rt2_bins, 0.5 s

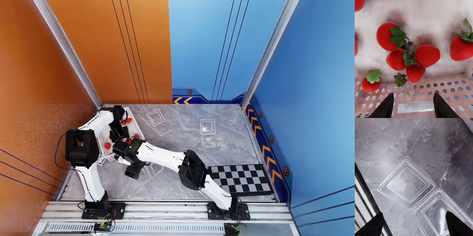R 181 151 109, 6 15 -99, 96 -28 1, 85. L 362 278 87, -8 -3 -100, 36 -93 0, 55. Camera -132 -66 892, 65 1 -76, 1 -100 -1

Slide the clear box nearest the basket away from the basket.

0 125 134 117 127 128 127 26 128 128 128 128 128 128 109
